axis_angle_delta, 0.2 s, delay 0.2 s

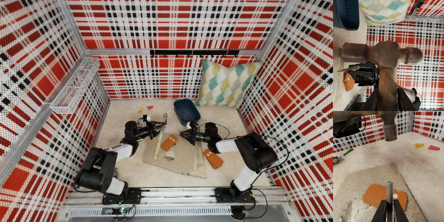R 323 -38 123, 31 92 -24, 93 -35 -13, 8. L 320 85 225, 39 -92 -3, 5 -1 100, 22. Camera -123 75 884, 64 -1 -76, -1 -100 1

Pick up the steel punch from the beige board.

right position: -1.9 -3.4 -5.0; rotation: -0.58 0.58 -0.58 41.6; gripper: 0.0
left position: 0.2 0.2 0.0; gripper: 0.0
